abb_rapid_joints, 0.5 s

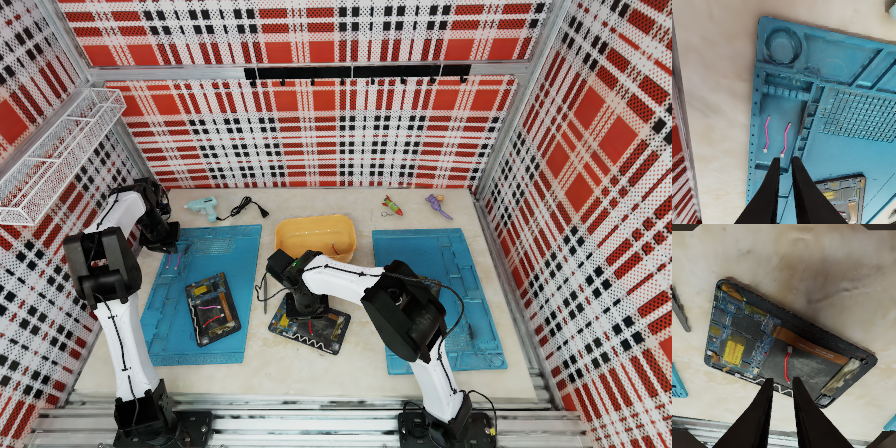R joints 51 117 84 -54 0 44, 248 4 45, 4 5 -100, 11 -99 -5, 19. L joints 14 134 115 -67 1 2, 457 423 57, 6 2 -100, 21 -98 0, 11. Camera -135 -86 873, 65 2 -76, 1 -100 -2
T_ROB_R: MoveAbsJ [51.1,116.6,84.1,-53.6,0.0,43.8], vmax, fine, tool0;
T_ROB_R: g_MoveTo 19.4;
T_ROB_L: MoveAbsJ [14.3,134.2,115.1,-67.1,0.6,2.3], vmax, fine, tool0;
T_ROB_L: g_MoveTo 11.5;

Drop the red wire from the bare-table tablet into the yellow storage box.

T_ROB_R: g_MoveTo 20.7;
T_ROB_L: MoveAbsJ [14.3,132.2,114.8,-66.8,0.4,2.3], vmax, fine, tool0;
T_ROB_L: g_MoveTo 12.7;
